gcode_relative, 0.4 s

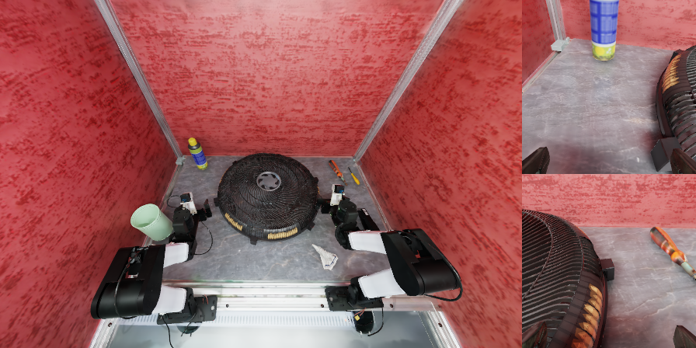R 391 -301 107, 95 -6 -30, -7 -100 0, 90. L 386 320 103, 95 8 -30, 10 -99 5, 90. Camera -25 52 797, 63 -4 -77, -6 -100 1

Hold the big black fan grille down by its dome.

T1 G91 G1 X-21.3 Y1.6 Z-0.7 A-1.4 B4.5 C3.6 S65.6
T2 G91 G1 X2.5 Y-4.0 Z-0.7 A2.4 B3.3 C-6.9 S49.8
